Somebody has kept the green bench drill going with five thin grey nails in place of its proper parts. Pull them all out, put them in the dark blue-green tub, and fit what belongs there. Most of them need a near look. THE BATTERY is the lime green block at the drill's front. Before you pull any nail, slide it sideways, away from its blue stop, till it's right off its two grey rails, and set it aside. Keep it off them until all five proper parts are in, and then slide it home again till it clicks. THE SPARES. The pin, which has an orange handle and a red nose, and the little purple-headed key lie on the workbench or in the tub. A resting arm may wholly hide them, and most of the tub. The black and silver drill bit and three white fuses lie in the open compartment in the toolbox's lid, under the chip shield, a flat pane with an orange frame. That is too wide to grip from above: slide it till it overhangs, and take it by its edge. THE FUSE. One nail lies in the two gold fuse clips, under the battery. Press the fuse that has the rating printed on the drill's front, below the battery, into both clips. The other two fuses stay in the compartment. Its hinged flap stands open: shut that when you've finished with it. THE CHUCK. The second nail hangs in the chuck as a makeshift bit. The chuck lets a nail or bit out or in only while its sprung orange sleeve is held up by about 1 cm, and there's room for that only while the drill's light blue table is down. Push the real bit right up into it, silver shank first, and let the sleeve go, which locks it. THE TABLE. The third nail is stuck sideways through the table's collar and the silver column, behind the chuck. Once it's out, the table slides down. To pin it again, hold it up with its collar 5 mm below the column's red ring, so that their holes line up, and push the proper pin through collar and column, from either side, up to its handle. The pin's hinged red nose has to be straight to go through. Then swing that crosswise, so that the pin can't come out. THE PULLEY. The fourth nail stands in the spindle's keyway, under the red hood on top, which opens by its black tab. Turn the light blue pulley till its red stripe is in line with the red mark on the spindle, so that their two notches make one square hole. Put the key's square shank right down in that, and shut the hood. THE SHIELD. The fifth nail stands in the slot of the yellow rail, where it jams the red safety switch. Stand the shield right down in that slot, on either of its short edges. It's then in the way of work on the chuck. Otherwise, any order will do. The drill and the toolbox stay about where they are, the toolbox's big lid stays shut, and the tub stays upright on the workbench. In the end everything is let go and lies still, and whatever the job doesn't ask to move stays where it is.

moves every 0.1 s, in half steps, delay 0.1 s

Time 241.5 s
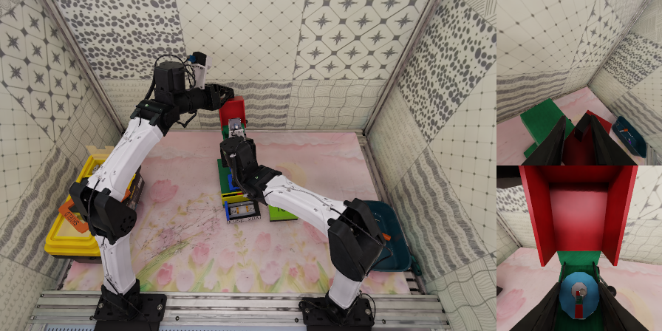C553 R492650390486529595599500515052 L489618410572526564569461438035

L502500496
R498500500500500498515 L502502496
R500500500500500500515 L502502498
R500502500500500500510 L502502496
R500506502 L502502498
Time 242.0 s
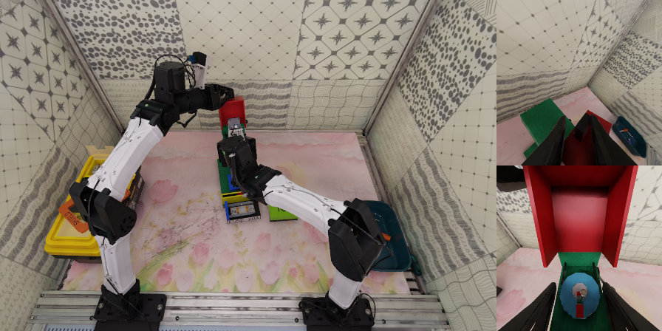C553 R491649390486528595599499515066 L489618410572526564569461438035

R500506502 L502502498
R500506502 L502502496
R500506502 L502502496
R500506502 L502502496
R500500502 L502502496
R500496500 L502502496
R498490500500498502500 L502502496
R498486500502498504500 L502502498
R498482498 L502500496
R498480496502498506500 L502502496
R500480496 L502502498
R504480494 L502500496
R508480497 L502502496
R512480499502500504500 L502502496
R512480497 L502502498
R510480495 L502502496
R510480495 L502502496
R508480495 L502502496
R508480495 L502502496
R508482495 L502502498
R508484497 L502502496
R504494498 L502502496
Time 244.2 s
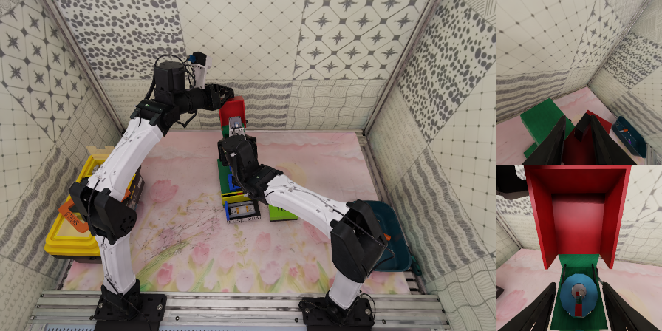C553 R492646389485527595599501515066 L489618410572526564569461438035

L502502496
R498510500 L502502496
R498510500 L502500496
R500510500 L502502496
R500508500 L502502496
R500508500 L502502496
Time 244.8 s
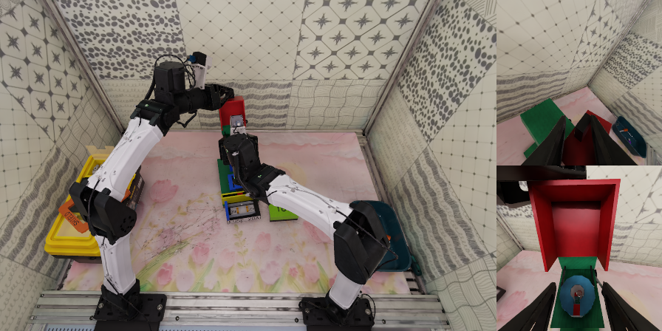C553 R493646389485527595599501515066 L489618410572526564569461438035

R498506500 L502502496
R498504500 L502502496
L502502496
L502502496
R498504500500500500460 L502502496
R498504500500500500460 L502502498
